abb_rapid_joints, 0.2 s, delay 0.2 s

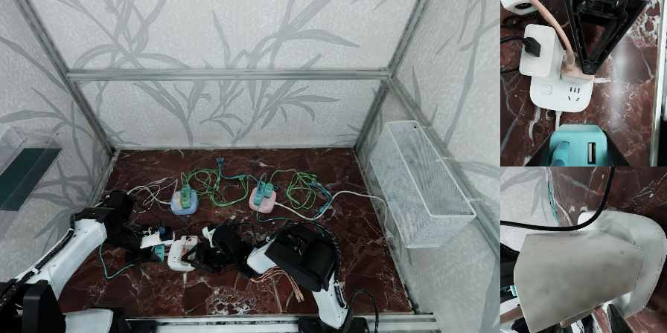R joints 56 114 45 41 -29 76, 197 126 60, 3 91 -42, -3 -42 -91, 47. L joints -2 75 50 -62 27 79, 204 217 112, 1 -46 -89, -99 -12 5, 41. Camera -113 -64 902, 64 -1 -77, -1 -100 0
T_ROB_R: MoveAbsJ [56.1,114.4,45.2,40.8,-29.2,75.9], vmax, fine, tool0;
T_ROB_R: g_MoveTo 47.3;
T_ROB_L: MoveAbsJ [-2.3,75.0,49.5,-62.3,27.4,79.0], vmax, fine, tool0;
T_ROB_L: g_MoveTo 40.7;

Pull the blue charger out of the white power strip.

T_ROB_R: MoveAbsJ [55.8,114.4,44.0,35.8,-28.4,75.8], vmax, fine, tool0;
T_ROB_R: g_MoveTo 46.7;
T_ROB_L: MoveAbsJ [-2.1,71.9,43.0,-63.3,3.2,66.7], vmax, fine, tool0;
T_ROB_L: g_MoveTo 26.2;
